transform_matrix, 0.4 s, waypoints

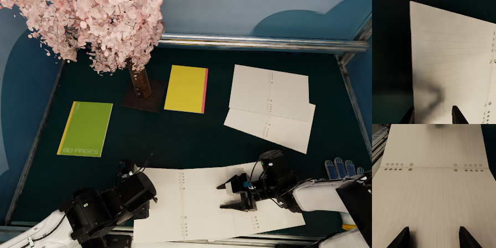R 157 -58 17, -14 89 -43, 99 14 -1, 56. L 119 186 68, 28 -17 -94, 11 -97 20, 40. Camera 5 54 781, 46 2 -89, 5 -100 1
right matrix: -0.048 0.989 -0.137 0.157 0.424 0.144 0.894 -0.058 0.905 -0.015 -0.426 0.017; gripper: 0.056
left matrix: 0.952 0.110 0.284 0.119 0.162 -0.973 -0.167 0.186 0.258 0.205 -0.944 0.068; gripper: 0.040

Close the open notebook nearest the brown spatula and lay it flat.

right matrix: 0.034 0.991 -0.130 0.149 0.536 0.092 0.839 -0.070 0.844 -0.098 -0.528 -0.009
left matrix: 0.923 0.122 0.366 0.132 0.188 -0.971 -0.149 0.143 0.337 0.207 -0.919 0.110; gripper: 0.039
